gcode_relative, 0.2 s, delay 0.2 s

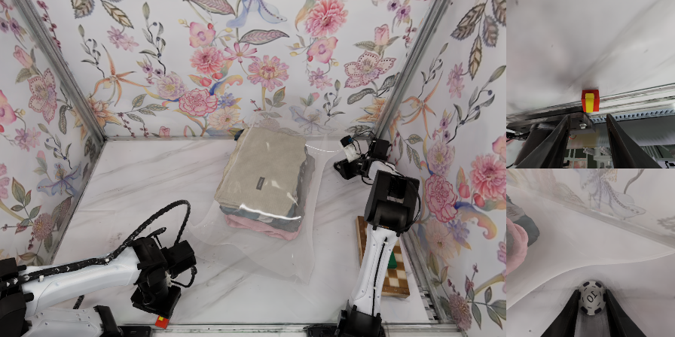R 596 -401 13, 67 36 -65, 47 -88 -1, 38. L 64 180 55, -21 9 -97, -28 -96 -2, 51. Camera -133 -67 876, 64 0 -77, 0 -100 -1

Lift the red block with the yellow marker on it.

T1 G91 G1 X-20.8 Y-3.4 Z2.7 A0.2 B0.2 C-2.4 S27.9
T2 G91 G1 X-0.5 Y-0.1 Z-7.2 A0.0 B0.0 C0.0 S50.1
